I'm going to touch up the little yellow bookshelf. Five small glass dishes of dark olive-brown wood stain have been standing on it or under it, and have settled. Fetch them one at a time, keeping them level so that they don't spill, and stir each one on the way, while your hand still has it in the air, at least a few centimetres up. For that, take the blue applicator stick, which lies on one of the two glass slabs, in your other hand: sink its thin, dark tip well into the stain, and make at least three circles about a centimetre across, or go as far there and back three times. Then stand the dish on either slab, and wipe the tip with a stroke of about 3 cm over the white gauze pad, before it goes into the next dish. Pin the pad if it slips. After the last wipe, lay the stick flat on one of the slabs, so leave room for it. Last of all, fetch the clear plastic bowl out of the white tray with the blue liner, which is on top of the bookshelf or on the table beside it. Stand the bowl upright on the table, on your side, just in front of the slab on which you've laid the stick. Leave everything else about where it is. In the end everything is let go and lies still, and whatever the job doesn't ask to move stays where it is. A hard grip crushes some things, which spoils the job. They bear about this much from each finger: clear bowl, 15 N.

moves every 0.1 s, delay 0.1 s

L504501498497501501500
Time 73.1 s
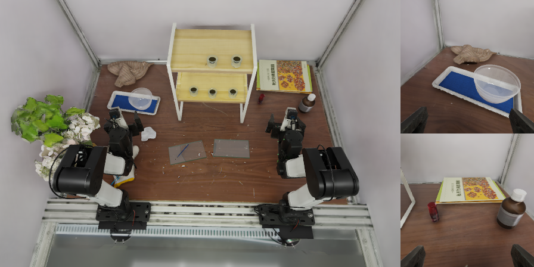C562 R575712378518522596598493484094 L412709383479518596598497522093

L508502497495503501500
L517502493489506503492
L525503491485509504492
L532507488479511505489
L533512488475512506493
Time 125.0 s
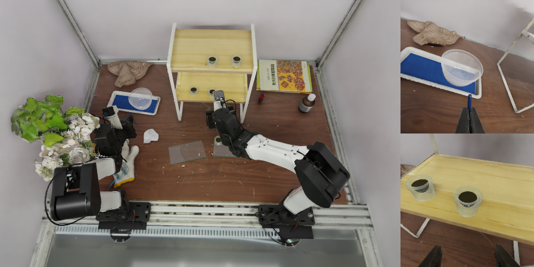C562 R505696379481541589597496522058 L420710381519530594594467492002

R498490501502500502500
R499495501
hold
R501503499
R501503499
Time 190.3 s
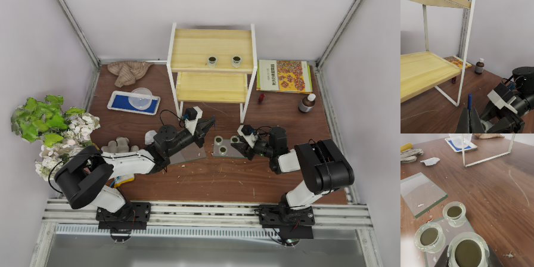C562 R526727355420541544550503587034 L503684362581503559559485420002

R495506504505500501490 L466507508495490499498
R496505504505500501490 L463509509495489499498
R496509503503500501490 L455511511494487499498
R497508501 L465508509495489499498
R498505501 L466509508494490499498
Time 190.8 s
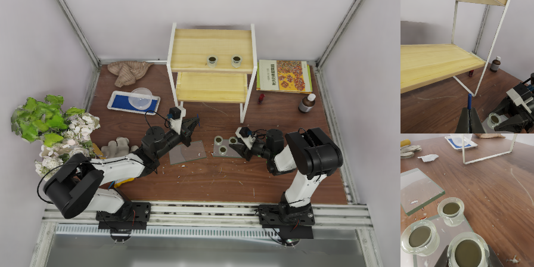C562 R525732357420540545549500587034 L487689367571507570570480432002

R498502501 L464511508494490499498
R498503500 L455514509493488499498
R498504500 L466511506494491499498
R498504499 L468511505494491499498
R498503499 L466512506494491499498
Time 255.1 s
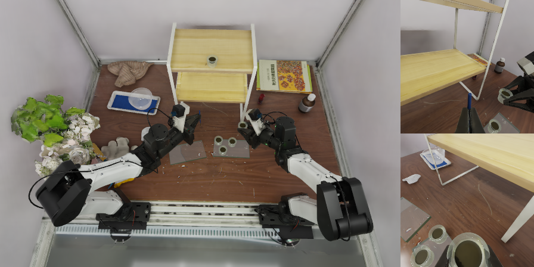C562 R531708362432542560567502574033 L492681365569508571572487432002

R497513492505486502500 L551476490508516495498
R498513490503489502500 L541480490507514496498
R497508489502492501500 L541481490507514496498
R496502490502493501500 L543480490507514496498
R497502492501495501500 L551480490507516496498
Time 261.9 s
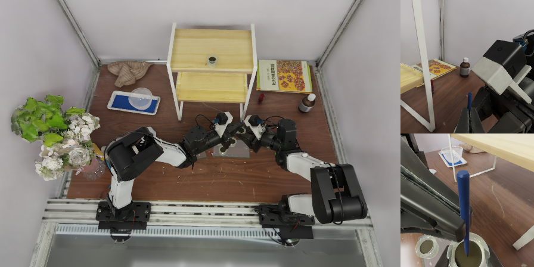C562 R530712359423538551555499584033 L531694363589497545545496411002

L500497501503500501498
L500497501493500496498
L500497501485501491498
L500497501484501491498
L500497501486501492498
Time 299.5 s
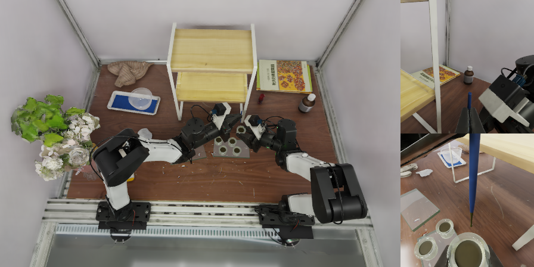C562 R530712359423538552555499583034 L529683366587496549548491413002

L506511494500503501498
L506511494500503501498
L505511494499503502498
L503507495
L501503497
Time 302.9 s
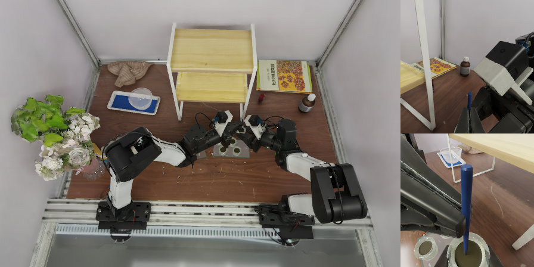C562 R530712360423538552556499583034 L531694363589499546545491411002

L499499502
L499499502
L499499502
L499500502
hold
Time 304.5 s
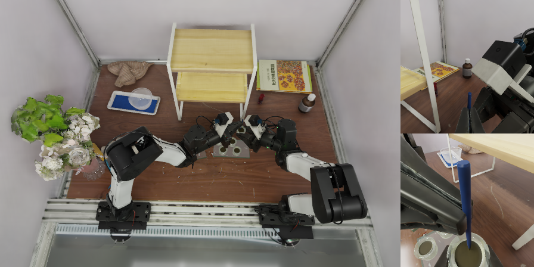C562 R530712360423538552556499583034 L531693363589497546546500411002

L500500500485501492498
L500500500481501490498
L500500500487501493498
L500500500494501497498
L500500500506500504498
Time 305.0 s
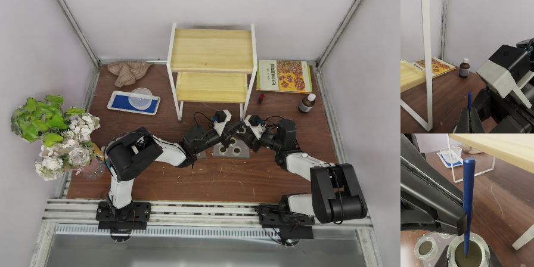C562 R530712360423538552556499583034 L531693364589497546545486412002

L500500500514500508498
L500500500515500509498
L500500500514500508498
L500500500503500502498
L500500500493501497498
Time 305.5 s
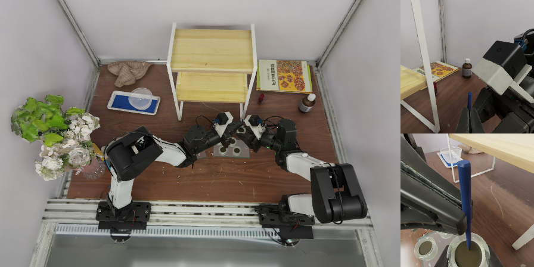C562 R530712360423538552556499583034 L531693363589497546546499411002

L500500500486501493498
L500500500481501490498
L500500500487501493498
L500500500494501497498
L500500500506500504498
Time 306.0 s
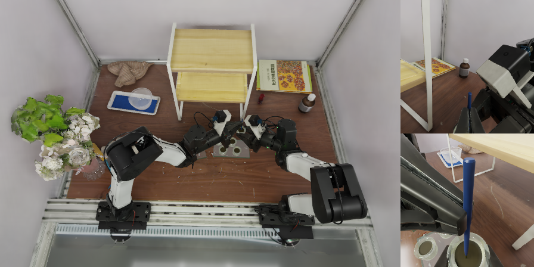C562 R530712360423538552556499583034 L531693364589497546545485412002

L500500500514500508498
L500500500515500509498
L500500500514500508498
L501500499503500502498
L501500499493501497498
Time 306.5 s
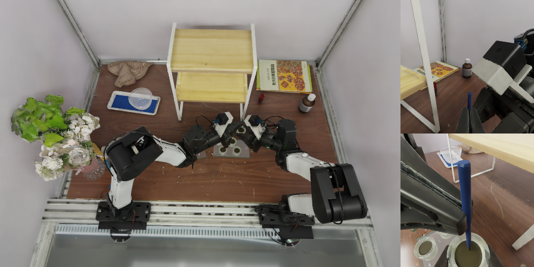C562 R530712360423538552556499583034 L531693363589497546546499411002

L500500500486501493498
L500500500481501490498
L500500500487501493498
L500500500494501497498
L500500500506500504498
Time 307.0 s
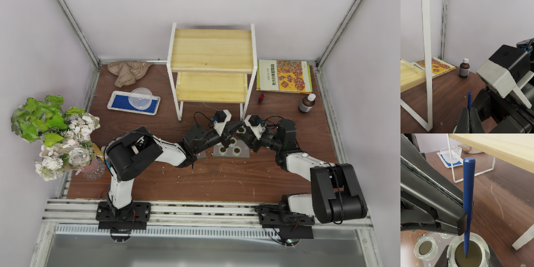C562 R530712360423538552556499583034 L531693364589497546545486412002

L500500500514500508498
L500500500515500509498
L500500500514500508498
L500500500503500502498
L500500499493501497498
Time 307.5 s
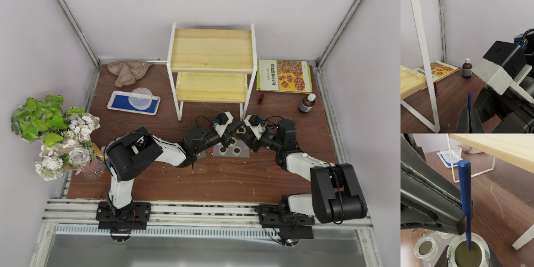C562 R530712360423538552556499583034 L531693363589497546546499411002

L500500500486501493498
L500500500481501490498
L500500500487501493498
L500500500494501497498
L500500500506500504498
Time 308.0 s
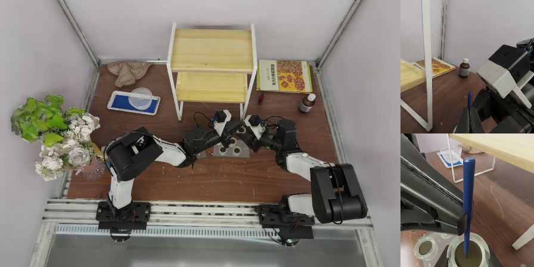C562 R530712360423538552556499583034 L531694364589497546545486412002

L500500500514500508498
L500500500515500509498
L500500500514500508498
L500498499504500503498
L500495500496501498498
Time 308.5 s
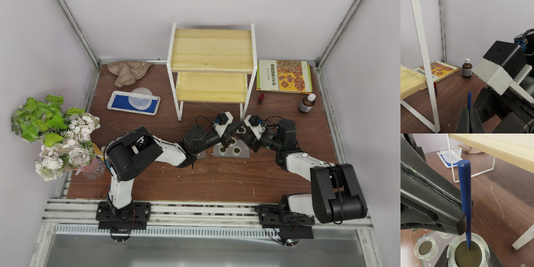C562 R530712360423538552556499583034 L531693363589497546546499411002

L500481500493501497498
L500466500492501496498
L501455499495501497498
L501445500498501496498
L501456501499501496498
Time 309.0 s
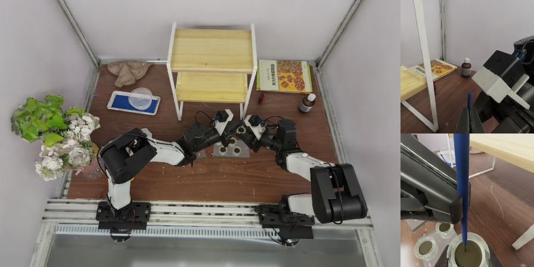C562 R530712359423538552556499583034 L531689363589499546546494411002

L501475501
L501489500
L501491499
L501487499
L501486500
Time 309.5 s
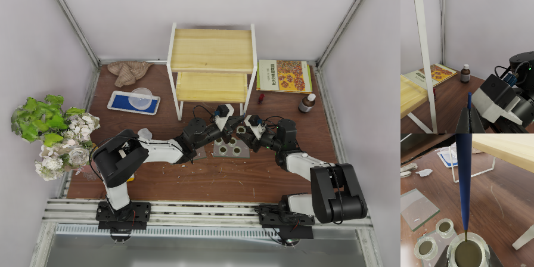C562 R530712359423538552556499583034 L531684363589498546546493411002

L501485500
L500484500
L500488499
L500494499
hold
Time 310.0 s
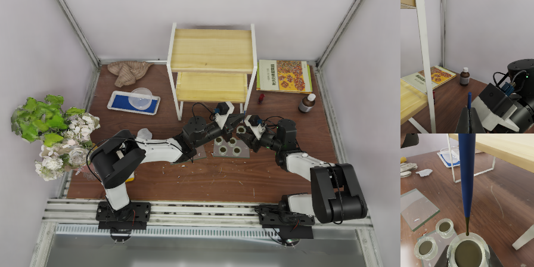C562 R530712359423538552556499583034 L531680364589497546546492411002

hold
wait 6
R501500499 L493500496
L486498492
R504504497500499500490 L471498489499498501498
R507507496500498500490 L460499487498496501498
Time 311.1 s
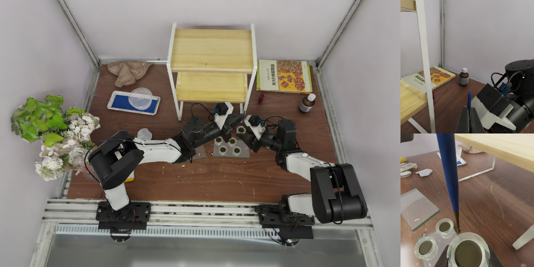C562 R530713359423538552556499583034 L530679362589496545545491411002

R509508495 L459501491498496501498
R510510493501495500490 L458507498496493501498
R511511491502493500490 L457515504494490501498
R513513490502492501490 L454521507492488502498
R508509490502493501490 L466518507494490502498
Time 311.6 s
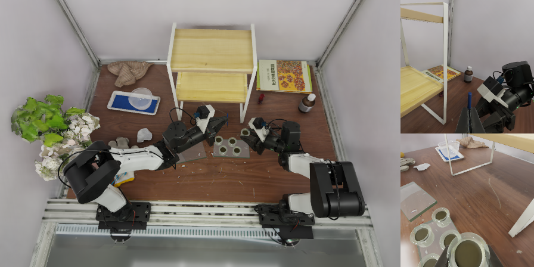C562 R536717358424539551556500583034 L514677359586497550550489414002

R504509490502493501490 L466516509494489501498
R501508491503493501490 L462518511493488501498
R503512492502494501490 L453523512491485501498
R502509494502495501490 L462518511493487501498
R500508496503495501490 L463518510493488501498
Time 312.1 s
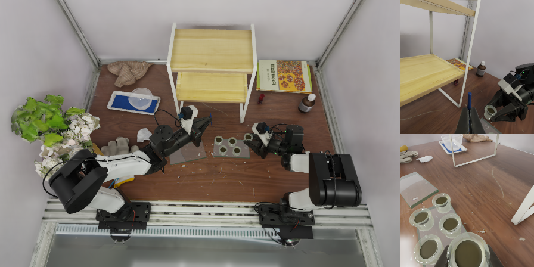C562 R539723356422540548553501585034 L500681362579500561560484422002

R497508498504495502490 L461521511492487501498
R496511499503496502490 L453525512491485502498
R497507499503497502490 L463521509492488501498
R497503500505497501490 L463520509492488501498
R496502501505497501490 L461523509492487502498
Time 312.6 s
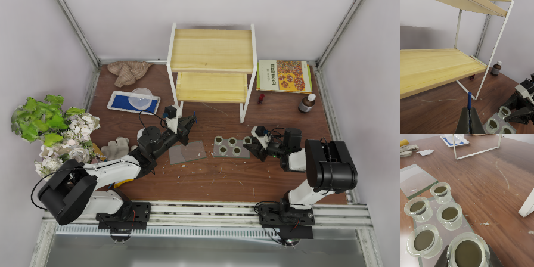C562 R539729356421540546551502586034 L487685366571504571570479432002

R495507500504497501490 L453526510491485502498
R496506499503498501490 L463523507492488502498
R496504499503498501490 L463523507492488502498
R496501500503498501490 L461525507491488502498
R496503500502498501490 L453527509490486502498
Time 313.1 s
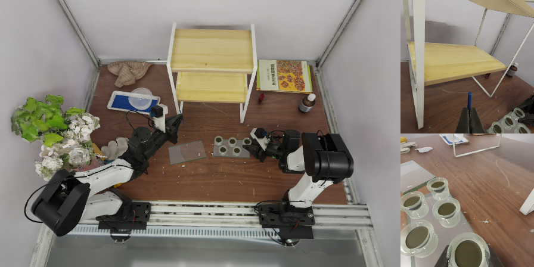C562 R539732356421539547551500586034 L473688369560509580579475444002

R497503499 L464524506491489501498
R497502499 L466524504491490501498
R497500499 L464526504490490501498
R497500498 L456528505490488501498
R497501498 L467524502491491501498
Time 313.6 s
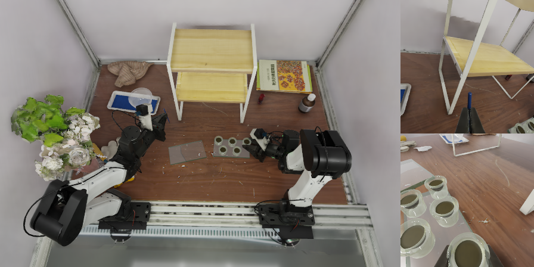C562 R539733357421539547551499586034 L457693374546515588587471460002

R497501498 L469525501491492501498
R497500498 L467525502491492501498
R497500497 L458527504490489500498
R497500497 L469524501491492500498
R497500497 L471527500492494500498
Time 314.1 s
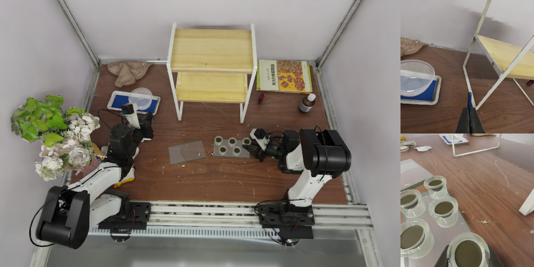C562 R539733357421539547551498586034 L440698378531522592592469477002

R497500497 L471529500492495500498
R498500498 L467531501492494500498
R498500498 L478523499494496500498
L485519498497499501498
L488518498
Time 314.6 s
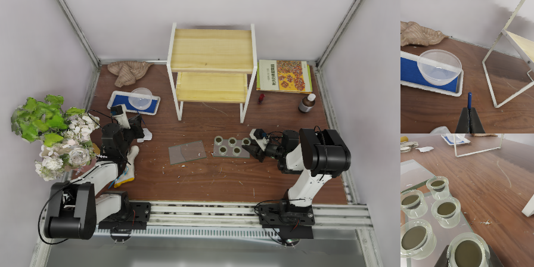C562 R538733356420538546550499587034 L430704379524529593593466486002

L486521498
L488519498
L491513498
L494508498
L495508498
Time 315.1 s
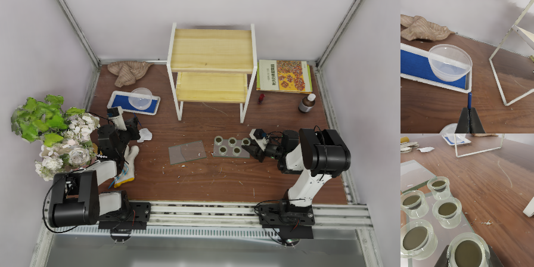C562 R538733356420538546550499587034 L425709379524531592593465488002

L495510497
L494513497
L493513496
L496510496
L498507496
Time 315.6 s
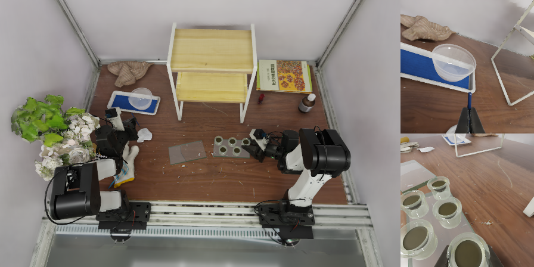C562 R538733356420538546550499587034 L423711380524530592593465487002

L500507496
L499508496
L499509495
L499509495
L499507496
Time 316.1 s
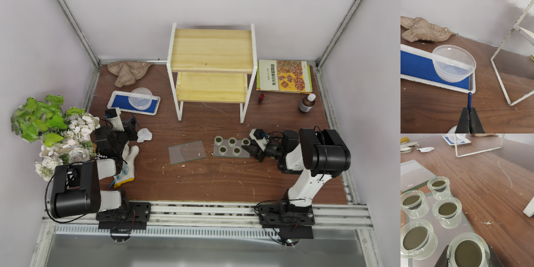C562 R538733356420538546550499587034 L423711380525529592593466486002

L499504498
hold
hold
hold
hold
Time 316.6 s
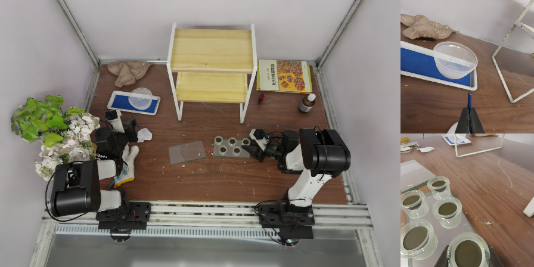C562 R538733356420538546550499587034 L422713379525530592593467486002

R500500500500500500514
R500500500500500500510
R500500500500500500507
hold
hold
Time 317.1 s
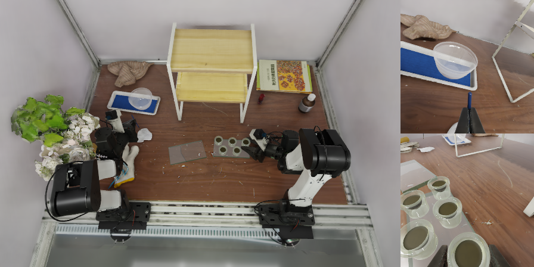C562 R538733356420538546550499587044 L422713379525530592593467486002

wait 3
R501500500
R502499500
R505494498
R508489496
R510475495
R512464494
R504459494
R497459496497499500500
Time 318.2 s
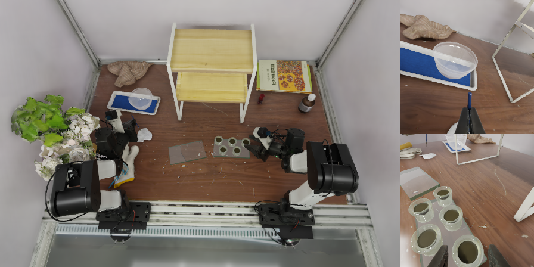C562 R540724355420536548550496587044 L422713379525530592593467486002

R495474497494499500500
R482486498493498499500
R471495500492498498500
R469495503494500497500
R470493512497503497494
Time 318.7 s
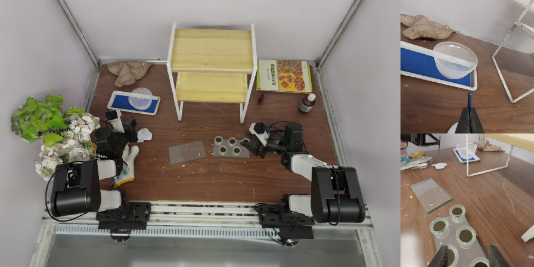C562 R533715352417538540543499590044 L422713379525530592593467486002

R469493517499504496494
R464494519501504496500
R475494520502505497500
R475493521503506498500
R471491522503505498500
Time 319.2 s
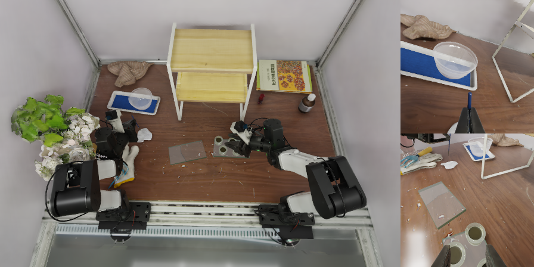C562 R518716352417543534539502592039 L422713379525530592593467486002

R461490521504503497500
R471489520504504498500
R472490521504505498495
R469492521503505498495
R460492520503503498500
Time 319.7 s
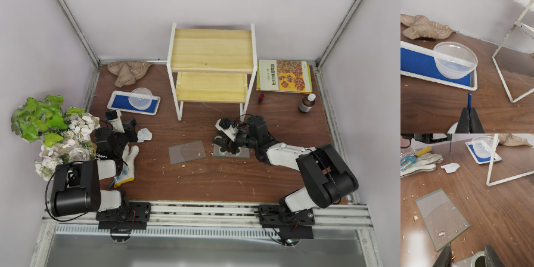C562 R505716355417546532537502593036 L422713379525530592593467486002

R470492518503503499500
R471492519503504499500
R468492519503503498500
R458492518503502498500
R469494515502503498500
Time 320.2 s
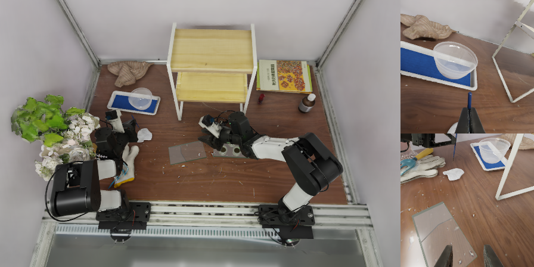C562 R490716358417548529533500594034 L422713379525530592593467486002

R471497514501503497494
R469499515500503497494
R460498516500502497500
R470497513501502497500
R471498513500503497500
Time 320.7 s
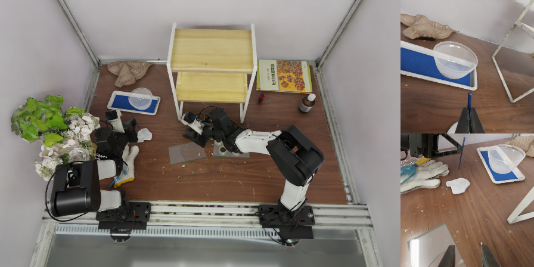C562 R474715360417550526529500596029 L422713379525530592593467486002

R469498514500503496500
R459499515500502496500
R469500512500502497500
R471501511500502496495
R469502512500502496495
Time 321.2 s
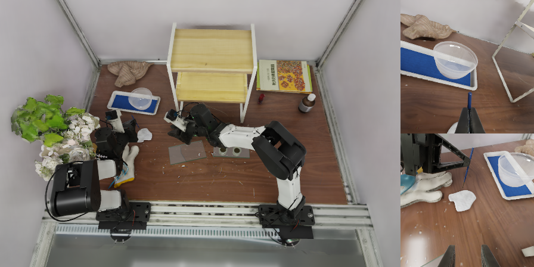C562 R461715362418552523527500596028 L422713379525530592593467486002

R460499514500501496500
R469500511500501496500
R471504510500502496500
R470507511500502495500
R467507513500502496500
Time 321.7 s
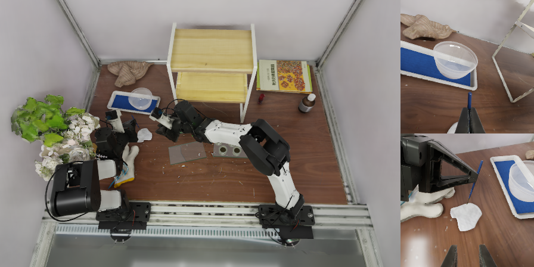C562 R448715365418554520524500597025 L422713379525530592593467486002

R467513510500502496500
R469517509500503497500
R475522510500503497500 L501501500
R480524510500504498500 L502502500
R489524510501504498500 L505506500
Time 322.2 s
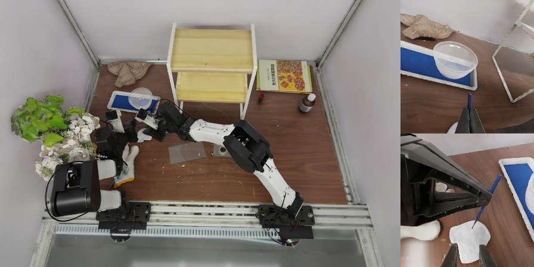C562 R434722366419556518522500598025 L422713379525530592593467486002

R493521510502504499500 L508507500
R495517510503504501500 L510507501
R494512510504503502500 L511504502503498501498
R495506510504503503500 L507499503505498501498
R496506509503503502500 L504497504505497501498
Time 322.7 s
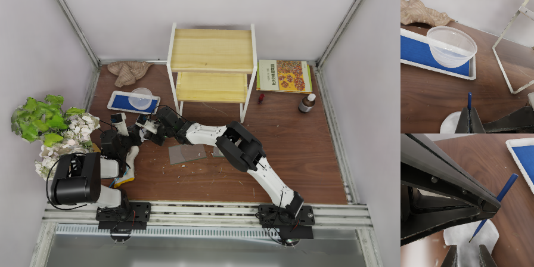C562 R433732366421559518523501597025 L426719377526534590593465486002

R497507508503503502500 L502495505506497501498
R498509508503503501500 L503496505505498501498
R499509507502503501500 L502495504505499501498
R500510507502503500500 L501497503504499500498
R500510506502503500500 L502500502503499500498
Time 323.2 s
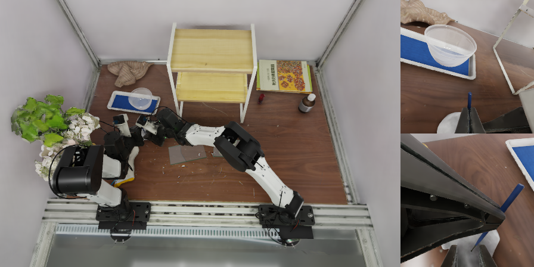C562 R432734367420557518523501597025 L427721378525532591593466486002

R500509506502503500500 L502500502
R501508506502503500500 L502501501
R501507506502503500500 L502503500
R501507506502503499500 L502503500
R501507506501503499500 L502502500
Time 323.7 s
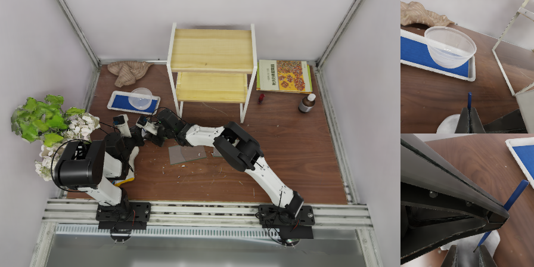C562 R432734367420557519523500597025 L427721378525530592593466486002

R501507505 L502502500
R501507505 L502503500
R501506504 L502503500
R502506503 L502503500
R502506502 L501502500
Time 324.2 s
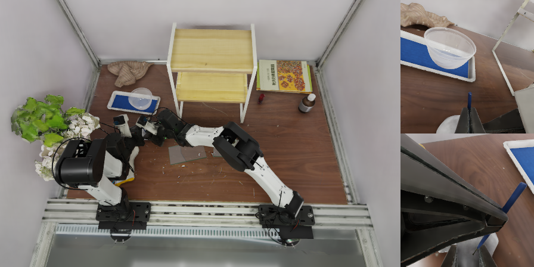C562 R432734368419555520524499597025 L427721378524529593593466486002

R502506501 L501503499
R502506501 L501502499
R502505501 L501502499
R502505500 L500502499
R503505500 L500502499
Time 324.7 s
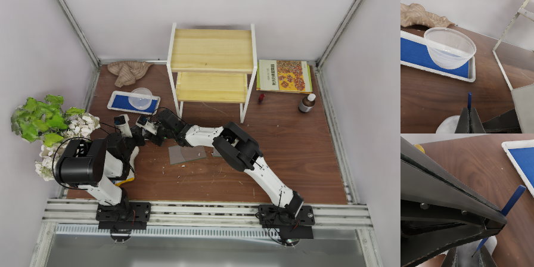C562 R431735368419555521525499597025 L427721378524529593593466487002

R503505499 L500502499
R503505499 L500502499
R503505499 L500502499
R503505499 L500502499
R503505499 L500502499
R503505499 L500502499
R502505499
R502504499
R502504499
R502504499
R502504499
R502503499
R501503499
R501503499 L498501500
R501503500 L496501500500499500498
R502503500 L491501500500497500498
R501503500 L488501501500496500498
R501503499 L483501501500495501498
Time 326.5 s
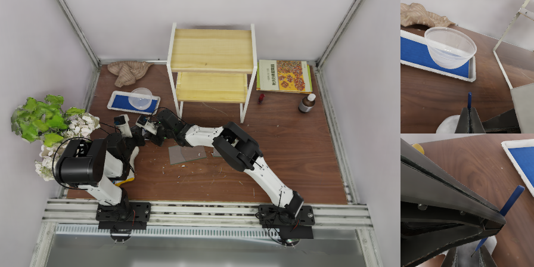C562 R431735368420556521525499597025 L427721378524529593593466487002

R501503499 L481501501500494501498
R501502499 L482501501500494501498
R501503499 L483502500499494501498
R501502499 L484501500499494501498
R501502499 L483501500499494501498
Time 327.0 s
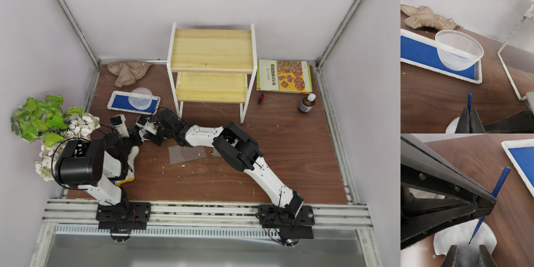C562 R431735368420556521525499597025 L424721379520529593594466490002

R501502499 L485501500500495501498
R501502499 L486501500500495501498
R501502499 L487501500500496501498
R501502499 L489501501500496501498
R501502499 L491501501500497501498
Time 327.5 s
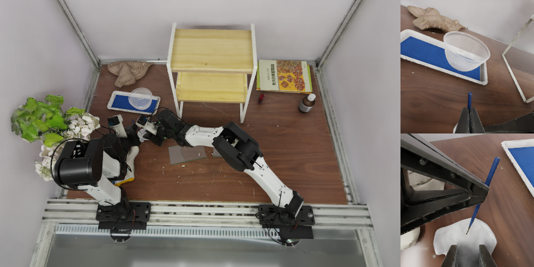C562 R431735368420556521525499597025 L421721378517530594594466493002

R501502499 L493501501
R501502500 L493500501500497501498
R501502499 L493500501
R501502499 L493500501
R501502499 L493500501
R501502499 L494500501
R501502499 L495500501
R501502499
